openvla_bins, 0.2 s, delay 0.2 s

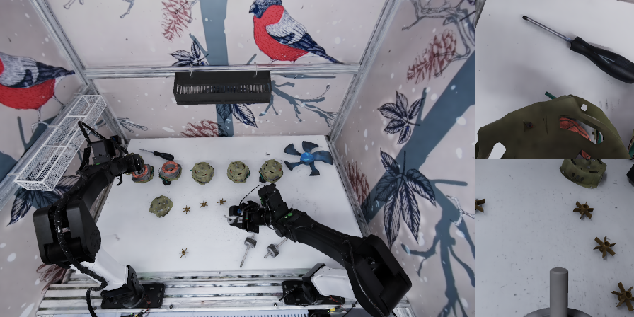R -14 216 793, -82 19 53, 6 -90 42, 44. L -450 19 918, -7 -10 99, 98 -21 5, 81. Camera 880, -1 -64 -77

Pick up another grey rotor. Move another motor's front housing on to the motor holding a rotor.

128 128 128 128 128 128 0 128 131 131 128 128 128 190
